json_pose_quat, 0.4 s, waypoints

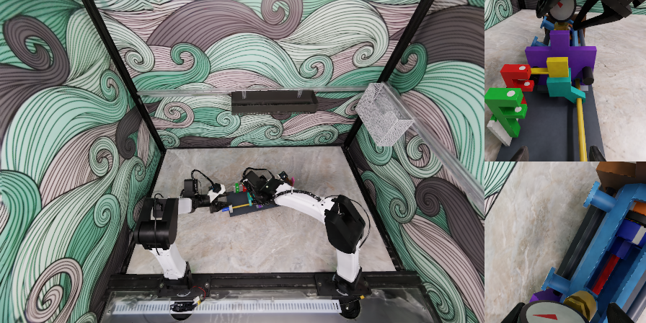R 376 -31 130, 68 -15 -72, -64 -60 -48, 62. L 336 142 88, 23 -93 -30, -97 -24 -1, 48. Camera -114 61 905, 64 1 -77, -1 -100 -2
{"right": {"position": [0.376, -0.031, 0.130], "rotation": [0.098, -0.818, 0.436, -0.361], "gripper": 0.062}, "left": {"position": [0.336, 0.142, 0.088], "rotation": [0.362, 0.632, -0.501, 0.467], "gripper": 0.048}}

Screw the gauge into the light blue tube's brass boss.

{"right": {"position": [0.378, -0.027, 0.145], "rotation": [0.157, -0.871, 0.248, -0.395], "gripper": 0.064}, "left": {"rotation": [0.358, 0.630, -0.504, 0.469]}}
